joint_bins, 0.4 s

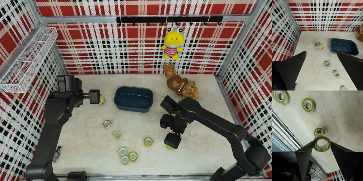R joints 38 92 74 -74 0 -21, 214 -137 127, -3 -2 -100, 86 -52 -2, 45. L joints 0 70 73 -44 0 -1, 351 307 287, 75 1 -66, 2 -100 0, 86. Camera -122 55 877, 64 0 -77, -1 -100 -1

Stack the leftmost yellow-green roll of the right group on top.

130 130 126 132 128 130 116 128 128 128 128 128 128 255
